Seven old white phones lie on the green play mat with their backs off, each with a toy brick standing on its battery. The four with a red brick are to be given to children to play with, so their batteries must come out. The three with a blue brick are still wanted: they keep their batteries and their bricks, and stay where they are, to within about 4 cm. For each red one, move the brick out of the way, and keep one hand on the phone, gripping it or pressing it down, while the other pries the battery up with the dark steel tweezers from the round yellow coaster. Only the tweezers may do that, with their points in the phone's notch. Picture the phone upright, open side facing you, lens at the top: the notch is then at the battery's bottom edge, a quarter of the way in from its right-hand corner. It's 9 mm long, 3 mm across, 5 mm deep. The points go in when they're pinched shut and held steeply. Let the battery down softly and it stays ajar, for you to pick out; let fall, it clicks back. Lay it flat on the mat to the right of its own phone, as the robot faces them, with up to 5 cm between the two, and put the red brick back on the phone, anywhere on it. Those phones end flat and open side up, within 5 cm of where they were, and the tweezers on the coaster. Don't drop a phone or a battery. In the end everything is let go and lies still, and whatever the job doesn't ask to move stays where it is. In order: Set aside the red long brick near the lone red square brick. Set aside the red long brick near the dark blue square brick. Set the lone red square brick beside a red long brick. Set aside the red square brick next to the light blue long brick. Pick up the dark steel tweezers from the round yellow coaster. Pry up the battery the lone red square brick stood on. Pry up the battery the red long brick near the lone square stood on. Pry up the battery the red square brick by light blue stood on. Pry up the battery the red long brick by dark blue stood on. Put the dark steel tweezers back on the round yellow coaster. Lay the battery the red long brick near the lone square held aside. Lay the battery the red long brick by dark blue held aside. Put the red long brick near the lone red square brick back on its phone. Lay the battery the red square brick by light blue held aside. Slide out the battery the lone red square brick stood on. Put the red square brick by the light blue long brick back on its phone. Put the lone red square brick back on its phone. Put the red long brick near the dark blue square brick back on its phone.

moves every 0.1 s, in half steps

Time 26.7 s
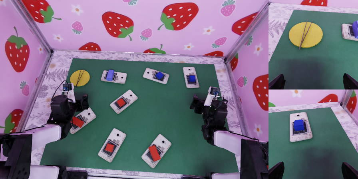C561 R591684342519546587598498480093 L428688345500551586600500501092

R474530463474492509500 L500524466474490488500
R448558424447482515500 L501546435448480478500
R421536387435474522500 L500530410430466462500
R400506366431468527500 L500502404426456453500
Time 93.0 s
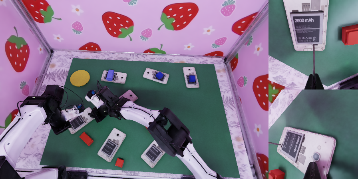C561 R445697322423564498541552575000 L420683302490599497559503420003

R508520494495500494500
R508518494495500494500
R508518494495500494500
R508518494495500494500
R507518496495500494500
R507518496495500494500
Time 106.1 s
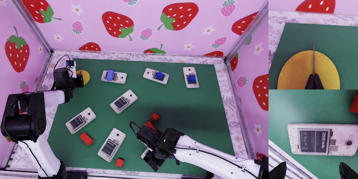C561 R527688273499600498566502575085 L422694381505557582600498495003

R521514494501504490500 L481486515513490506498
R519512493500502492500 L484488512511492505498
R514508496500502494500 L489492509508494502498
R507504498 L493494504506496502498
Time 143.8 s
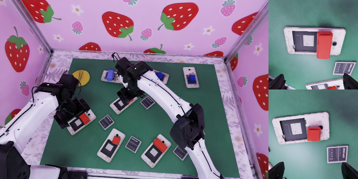C561 R499678339492599513580499560092 L437679311500600498576501565092

L504488507
L502488507
L503492505
L501496502
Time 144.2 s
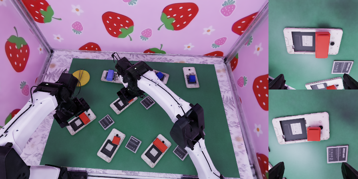C561 R499678339492599513580499560092 L437678312501600499577500564092

hold
hold
hold
hold
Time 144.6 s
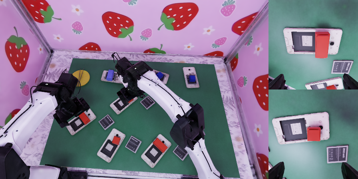C561 R499678339492599513580499560092 L437677312501600500577500564092

hold
hold
hold
hold
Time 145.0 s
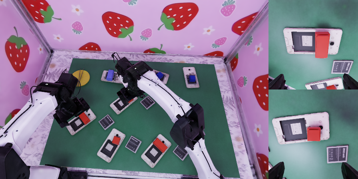C561 R499678339492599513580499560092 L437677312501600500577500564092

hold
hold
hold
hold
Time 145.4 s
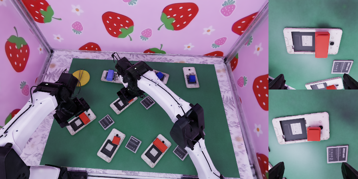C561 R499678339492599513580499560092 L437677312501600500577500564092

done
